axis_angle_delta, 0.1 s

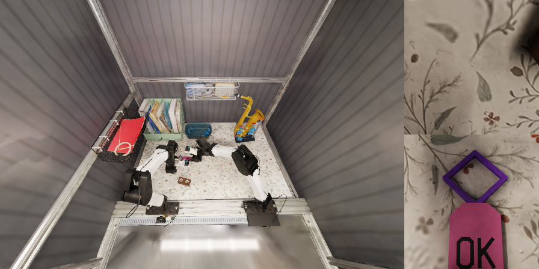R 342 140 44, 7 71 -70, 100 -9 0, 50. L 232 257 84, 1 1 -100, -100 -5 -1, 59. Camera -125 54 897, 63 0 -77, -1 -100 -1

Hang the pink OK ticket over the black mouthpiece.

right position: 0.2 0.4 -0.4; rotation: -0.97 0.02 -0.26 0.5; gripper: 6.0
left position: 0.0 0.0 0.0; rotation: -0.98 0.01 -0.18 0.1; gripper: 6.0
